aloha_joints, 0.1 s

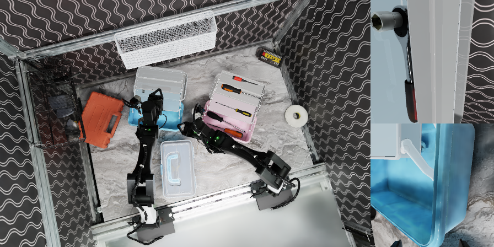R joints 40 113 73 -2 -6 69, 393 48 93, 50 55 -67, -23 -66 -71, 47. L joints -16 120 84 8 8 -86, 570 121 142, 80 -37 -47, 42 -20 88, 43. Camera 212 85 1246, 17 -4 -98, -26 -97 0
[-0.276, 2.102, 1.466, 0.137, 0.147, -1.496, 0.46, 0.698, 1.974, 1.268, -0.030, -0.103, 1.200, 0.51]

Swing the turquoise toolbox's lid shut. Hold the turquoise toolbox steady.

[-0.276, 2.106, 1.470, 0.132, 0.146, -1.498, 0.47, 0.699, 1.975, 1.267, -0.034, -0.099, 1.203, 0.49]
